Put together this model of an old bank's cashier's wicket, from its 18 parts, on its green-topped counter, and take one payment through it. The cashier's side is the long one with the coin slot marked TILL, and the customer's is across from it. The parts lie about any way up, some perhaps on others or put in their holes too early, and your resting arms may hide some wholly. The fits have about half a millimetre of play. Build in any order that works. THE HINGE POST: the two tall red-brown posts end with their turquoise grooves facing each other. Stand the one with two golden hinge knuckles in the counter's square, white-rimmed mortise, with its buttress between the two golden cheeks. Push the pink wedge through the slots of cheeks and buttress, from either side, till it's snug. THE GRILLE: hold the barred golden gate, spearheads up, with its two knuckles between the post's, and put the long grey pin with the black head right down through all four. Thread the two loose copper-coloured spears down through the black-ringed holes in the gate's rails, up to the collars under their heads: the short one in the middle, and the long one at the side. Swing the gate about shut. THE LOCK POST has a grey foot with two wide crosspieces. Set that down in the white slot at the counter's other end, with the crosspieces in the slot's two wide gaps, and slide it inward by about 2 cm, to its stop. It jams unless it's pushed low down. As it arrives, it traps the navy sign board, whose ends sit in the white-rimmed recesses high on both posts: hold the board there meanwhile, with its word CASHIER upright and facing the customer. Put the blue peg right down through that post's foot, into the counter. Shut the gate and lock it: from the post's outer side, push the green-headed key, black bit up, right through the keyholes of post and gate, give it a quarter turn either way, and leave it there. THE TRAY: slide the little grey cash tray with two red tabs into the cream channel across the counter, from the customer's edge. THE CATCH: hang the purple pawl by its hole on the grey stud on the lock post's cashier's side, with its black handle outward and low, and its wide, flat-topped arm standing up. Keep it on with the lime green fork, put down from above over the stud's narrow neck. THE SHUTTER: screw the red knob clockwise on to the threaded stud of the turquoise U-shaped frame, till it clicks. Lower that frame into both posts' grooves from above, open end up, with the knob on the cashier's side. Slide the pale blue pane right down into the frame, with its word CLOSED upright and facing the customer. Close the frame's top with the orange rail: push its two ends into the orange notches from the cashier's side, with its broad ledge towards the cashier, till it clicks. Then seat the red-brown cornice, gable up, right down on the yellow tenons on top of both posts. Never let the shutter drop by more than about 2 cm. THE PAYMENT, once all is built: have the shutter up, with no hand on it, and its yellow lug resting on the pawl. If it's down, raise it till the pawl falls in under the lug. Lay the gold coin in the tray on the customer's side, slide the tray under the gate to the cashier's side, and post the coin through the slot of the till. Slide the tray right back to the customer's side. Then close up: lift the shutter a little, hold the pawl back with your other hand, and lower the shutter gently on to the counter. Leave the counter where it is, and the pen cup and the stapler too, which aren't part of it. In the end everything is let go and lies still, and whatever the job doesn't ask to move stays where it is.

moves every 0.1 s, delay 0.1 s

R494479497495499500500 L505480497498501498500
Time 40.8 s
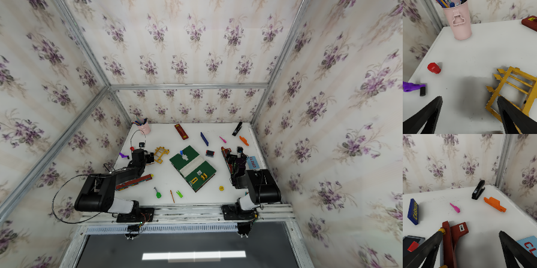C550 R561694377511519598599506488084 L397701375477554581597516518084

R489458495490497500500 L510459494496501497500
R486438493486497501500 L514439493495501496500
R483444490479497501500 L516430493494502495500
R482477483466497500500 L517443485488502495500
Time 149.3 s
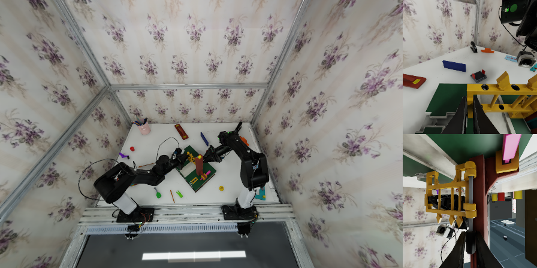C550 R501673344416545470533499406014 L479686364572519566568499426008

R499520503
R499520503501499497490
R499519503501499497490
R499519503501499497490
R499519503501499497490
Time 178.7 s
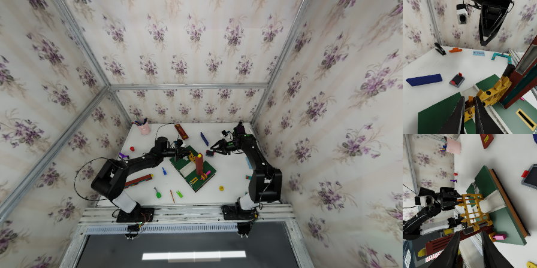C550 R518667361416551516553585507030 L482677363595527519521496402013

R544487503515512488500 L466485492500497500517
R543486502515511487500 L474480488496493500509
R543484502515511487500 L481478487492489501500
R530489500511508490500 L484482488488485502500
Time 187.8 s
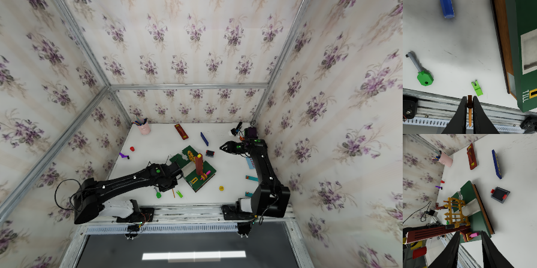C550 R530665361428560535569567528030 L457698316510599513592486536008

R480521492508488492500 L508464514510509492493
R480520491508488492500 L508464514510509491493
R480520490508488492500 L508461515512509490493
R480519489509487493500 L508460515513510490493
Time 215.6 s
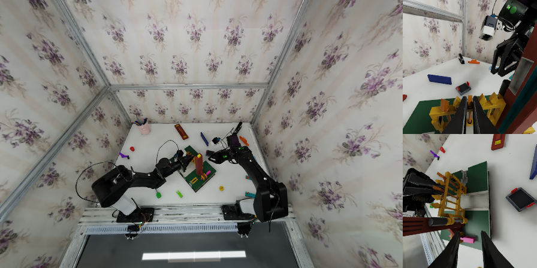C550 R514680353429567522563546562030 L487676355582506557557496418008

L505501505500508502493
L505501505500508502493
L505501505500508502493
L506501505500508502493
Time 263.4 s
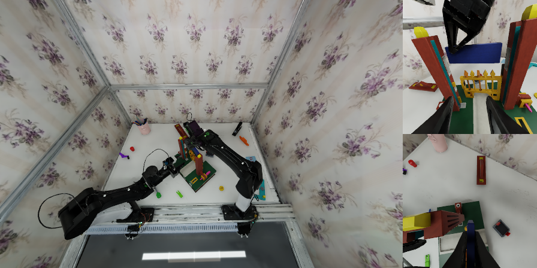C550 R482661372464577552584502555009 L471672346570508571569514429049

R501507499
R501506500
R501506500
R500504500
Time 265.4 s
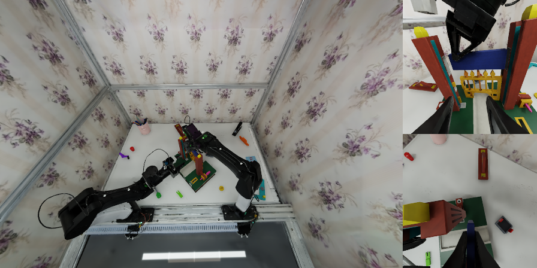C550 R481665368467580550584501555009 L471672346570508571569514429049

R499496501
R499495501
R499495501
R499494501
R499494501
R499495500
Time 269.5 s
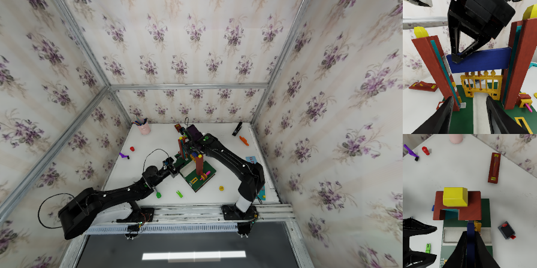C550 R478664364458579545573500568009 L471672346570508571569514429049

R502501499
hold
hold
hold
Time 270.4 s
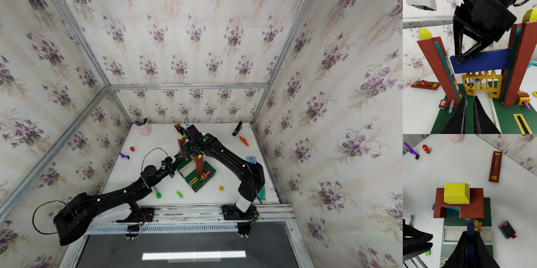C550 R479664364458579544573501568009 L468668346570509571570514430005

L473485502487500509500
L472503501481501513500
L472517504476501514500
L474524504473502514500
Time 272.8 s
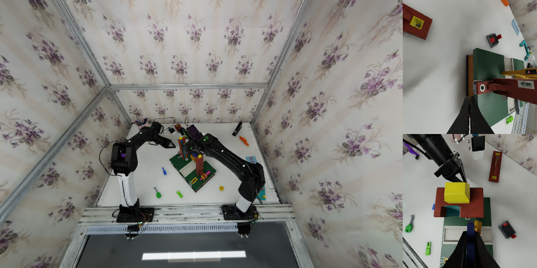C550 R479664364458579544573501568009 L452698385571570501556444439000

L504514506489503493500
L503513505490502493500
L501508499491501494500
L503501492493501495500
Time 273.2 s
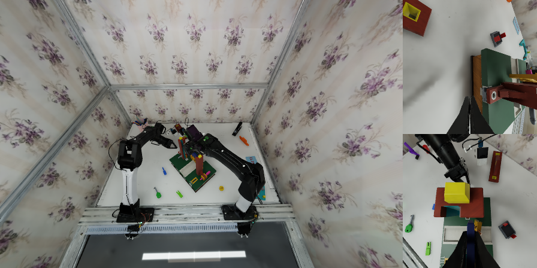C550 R479664364458579544573501568009 L453703388573569495553440440000

L505496490494500496500
L507495489495500496500
L509495487495500496500
L509494487495499496500
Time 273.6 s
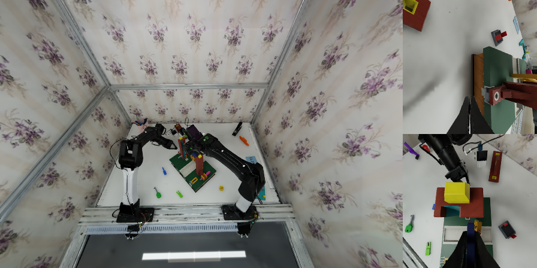C550 R479664364458579544573501568009 L453705387573568493553438443000

L511490487496499496500
L511486489497499496500
L509483492498500495500
L506482495499500495500
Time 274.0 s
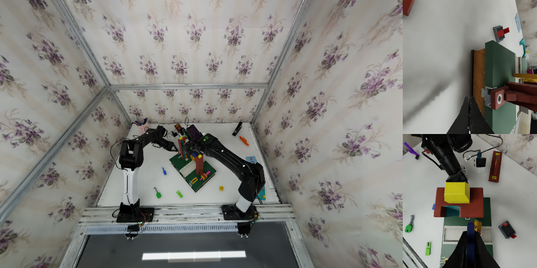C550 R479664364458579544573501568009 L455707385573568492553436445000

L504483495499500496500
L504483495499500496500
L504483495499500496500
L504483495499500496500
L503485495499500496500
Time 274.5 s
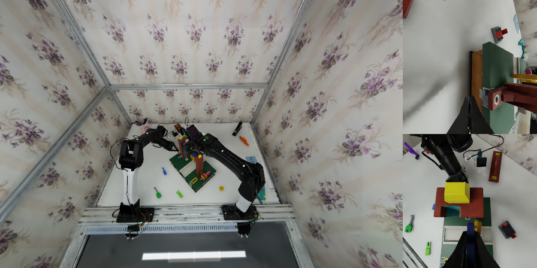C550 R479664364458579544573501568009 L455706385574567492553436445000

L502490495
L501496496
L500501497
L499503498
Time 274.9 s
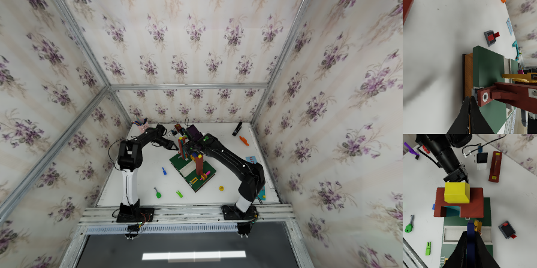C550 R479664364458579544573501568009 L456702384576565492550434444000

L499503499
L499503500
L499503500
L499503500
L500503500
L500502501
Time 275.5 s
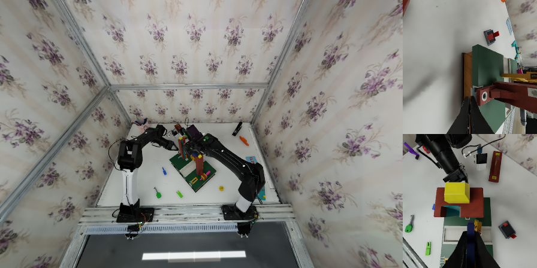C550 R479664364458579544573501568009 L456702384576565491550433445000

L500502501
L500502501
L500502501
L500502501
L500502501
L500502501
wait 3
L502502497
L505503493501502500500
L506503491
L507499493
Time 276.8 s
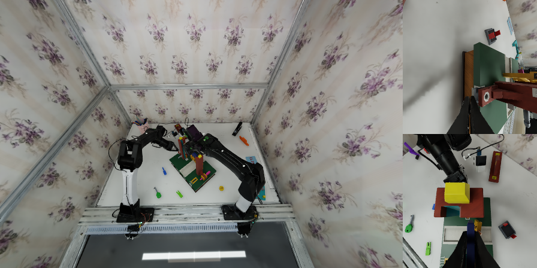C550 R479664364458579544573501568009 L457704383576565490550433446000

L507494496502501500500
L505491497
L505490497
L505489496
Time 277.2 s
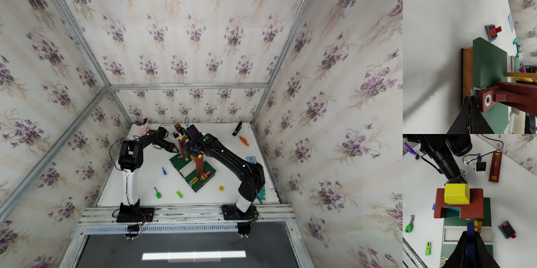C550 R479664364458579544573501568009 L458706381576565489550432446000

L506488496
L506487496
L507488494
L508488493
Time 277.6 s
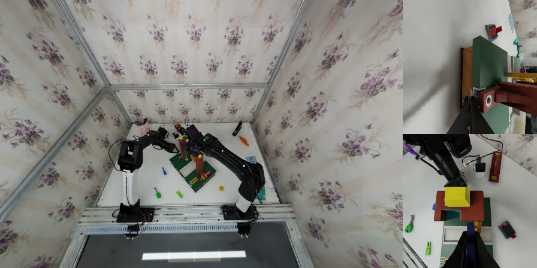C550 R479664364458579544573501568009 L459706380575565490551433446000

L510488492
L511488490
L511488490
L511488490
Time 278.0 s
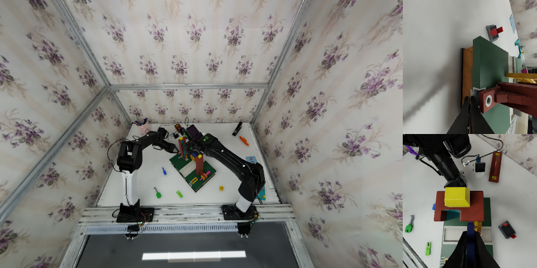C550 R479664364458579544573501568009 L459706380575566492552434446000

L511488490
L510488490499502498500
L510488490499502498500
L510489491498502497500
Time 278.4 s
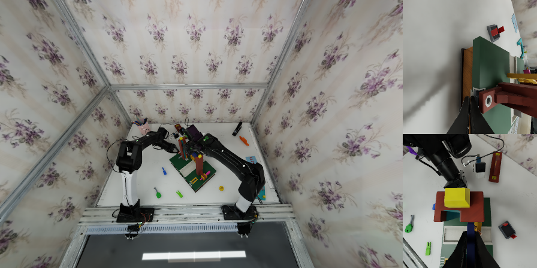C550 R479664364458579544573501568009 L459706380574567493553436444000

L509490491497502496500
L507494491496502496500
L500500495497500499500
L498502496496500499500
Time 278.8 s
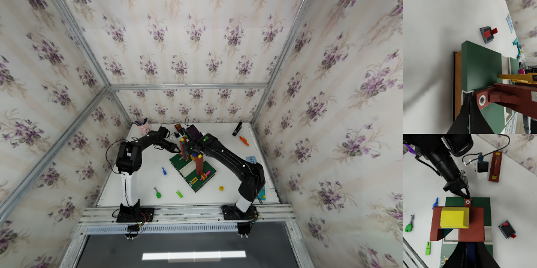C550 R479664364458579544573501568009 L461703379575566493551436443000

L498502496496500499500
L498502496496500499500
L499502497497500499500
L499502497497500499500
L499502497497500499500
L499502497
L500503498
L500503498
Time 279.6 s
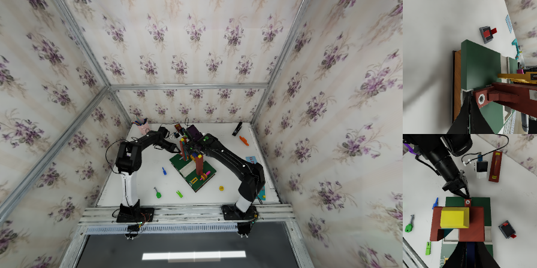C550 R479664364458579544573501568009 L461703379575565492551435443000

L500503498
L500503498
L500503498
L500503498
L501502498
L501502497
L502502496
L503502496
L503502496
L503502496
L503502496
L503502496
L503502496
L503502496
L503502496
L503502496
L503502496
L503502496
L503502496
L503502496
L503502496
L503502496
L503502496
R499500501500500500528 L494501506499500500500
R499500501500500500528 L484500516501500500500
R500501500500500500520 L482491515501498501540
R502503498 L480484514503495503540
R505493495 L479477510507492507526
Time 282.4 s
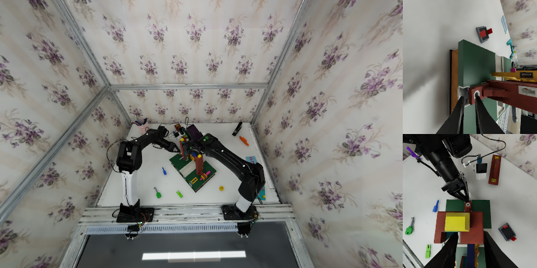C550 R478663365457578546573501568036 L460700378577562487548429448027

R507483493498500498500 L476467512513490510500
R508473491498500498500 L474453505517488513500
R509473489497500497500 L472448503519486515500
R512473495499497499500 L469453500519483518500
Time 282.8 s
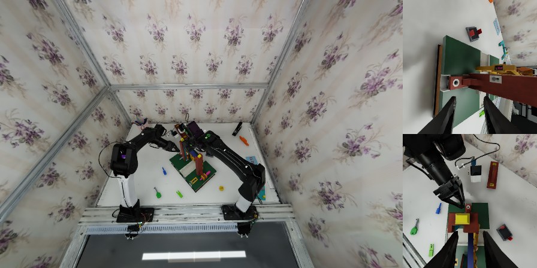C550 R478654364454575548573501568036 L459687372578562490550429450041

R514474503501493501500 L467460499518481519500
R520474509503488503500 L465469495516478520500
R526469514505485506500 L465472493516477520500
R524484511503481506500 L465477494515476520500
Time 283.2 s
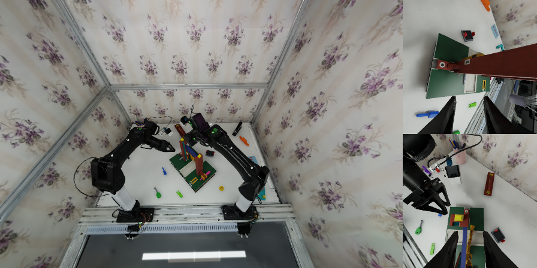C550 R482642368448570549570501571036 L455670360573568502561437452041

R519500506500478505500 L465481497515475519500
R510513502498478503500 L468488505515476518500
R503532501493478502500 L467493504514475517500
R498545502490479501500 L466494503514473517500
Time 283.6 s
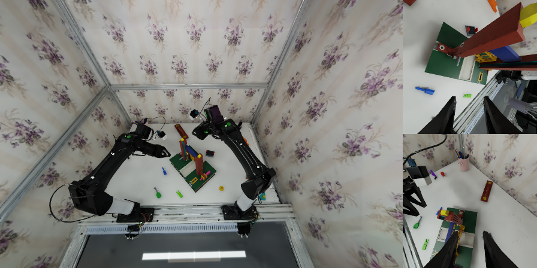C550 R491637374436564543558503582036 L451662346564575514573445460041

R496549504488481501500 L467494505514474516500
R495557505486483501500 L467494505515473516500
R495561504484484501500 L466497505514471516500
R496556501484486502500 L467501508513472516500
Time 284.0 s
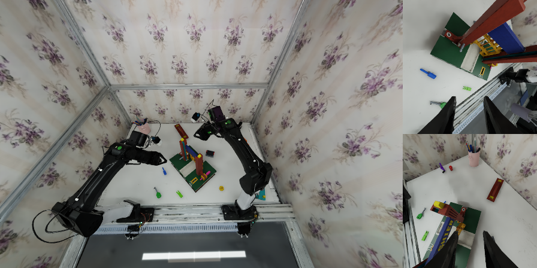C550 R492649376430566528545511588036 L447661334555581522583452470041

R497556499483487503464 L467503510513470516500
R498559496482488503464 L468505513513469517500
R498555494482489503486 L469506517513470516500
R498557493481489504500 L472508522514469516500
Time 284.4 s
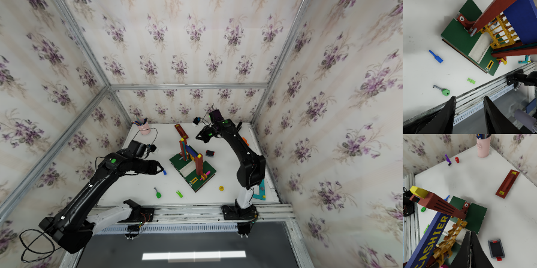C550 R492660378427567516538520590000 L443664325544586525590460481041

R499558490479490505500 L475511527514468516500
R500554488480491504500 L479509530515471515500
R501556485478492504500 L484512538516469515500
R502556482477492505500 L489516544517468515500
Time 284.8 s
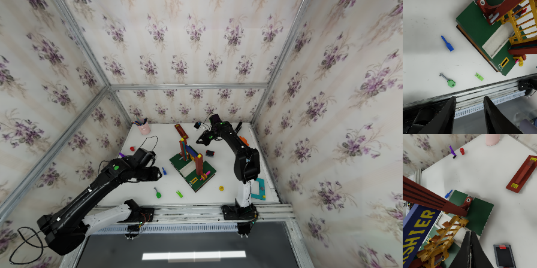C550 R492673379425566502530532590000 L441671319528593526596472496041

R502550480478494505500 L491514546518471513500
R503551478476495505500 L496517551520470512500
R503550476475495506500 L500519556522470511500
R502543477477496506500 L501514554523473509500
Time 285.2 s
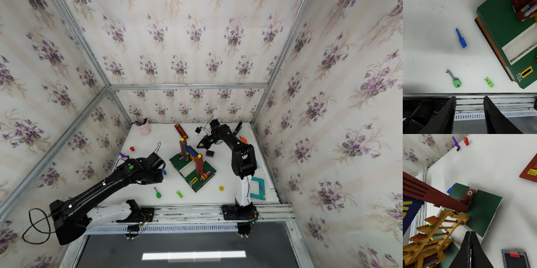C550 R492686376422562489524546586000 L440683320506597523598490514041

R495535475480497504500 L501517556525473508500
R486522473483498503500 L501520556526473508500
R483514475486499502500 L501518554526475507500
R486511478487499502500 L500519553526476507500
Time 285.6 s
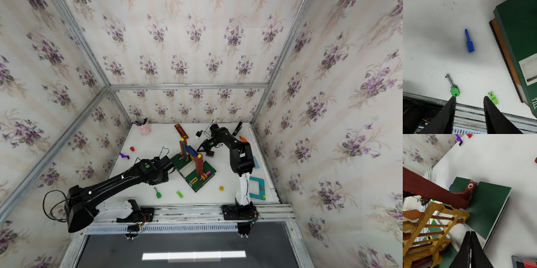C550 R492693374421559483523553582000 L442692324493597524596500529041

R491509482488500501500 L498516551527478506500
R497507485489500501500 L498514549527480505500
R499507485490500501500 L498511548527482505500
R499507485490500501500 L498504546526486503500
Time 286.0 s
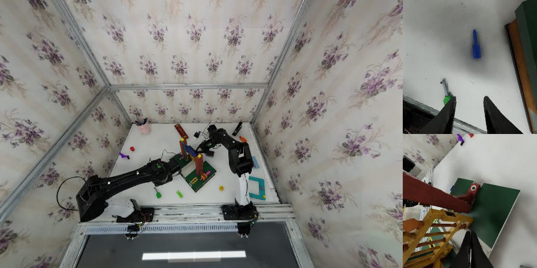C550 R489693373421558482522555581000 L441702327482595525590506543041

R499508485490499501500 L497501546525489503500
R499505487491499501500 L495499545524492502500
R499504490493499500500 L494498544523494503500
R500505492495500499500 L494498543522495503500
